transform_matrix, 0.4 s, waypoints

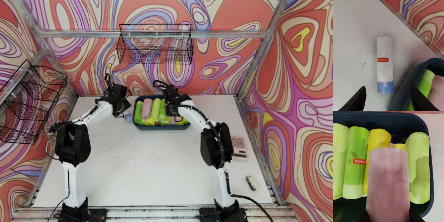R 490 -112 134, 52 -4 -85, -2 -100 4, 38. L 536 201 118, 59 13 -80, 57 -77 29, 62. Camera -119 -61 885, 63 0 -77, -1 -100 0
right matrix: 0.855 -0.021 0.518 0.490 0.002 -0.999 -0.044 -0.112 0.518 0.038 -0.854 0.134; gripper: 0.038
left matrix: 0.572 0.571 0.589 0.536 0.627 -0.767 0.135 0.201 0.528 0.292 -0.797 0.118; gripper: 0.062

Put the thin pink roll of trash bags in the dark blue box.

right matrix: 0.849 0.005 0.529 0.499 0.008 -1.000 -0.005 -0.104 0.529 0.009 -0.849 0.137; gripper: 0.000
left matrix: 0.584 0.579 0.568 0.530 0.628 -0.766 0.136 0.205 0.515 0.277 -0.811 0.110; gripper: 0.063
